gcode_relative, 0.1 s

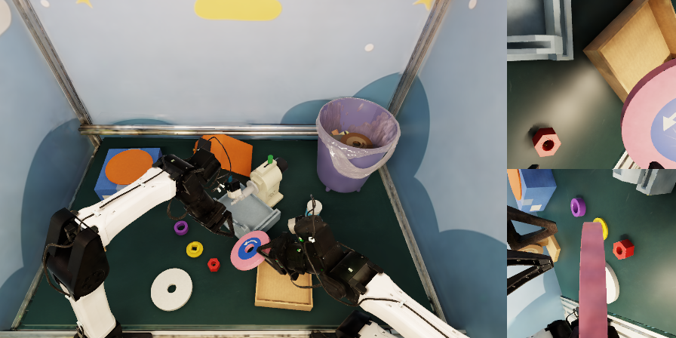R 182 -81 183, 38 72 -58, -28 -51 -81, 12. L 260 25 162, -17 -49 -86, -63 -62 47, 65. Camera -133 -43 882, 64 -2 -76, 0 -100 2

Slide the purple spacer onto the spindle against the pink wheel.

T1 G91 G1 X0.9 Y1.1 Z-0.6 A-0.4 B-0.4 C0.2 S0.0
T2 G91 G1 X6.0 Y9.1 Z-5.5 A1.8 B-0.3 C1.5 S66.0
